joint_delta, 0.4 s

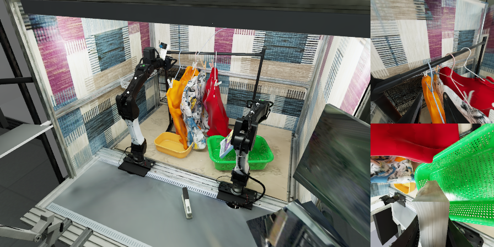R joints -7 73 75 -82 -34 -6, 234 -240 227, 20 53 -83, 6 -85 -53, 33. L joints 1 78 107 -28 24 7, 387 239 545, 92 -40 -2, -40 -91 -12, 36. Camera -884 -374 969, 78 33 -53, 39 -92 0

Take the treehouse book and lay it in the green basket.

R535559478525491409467 L500500500500500500499
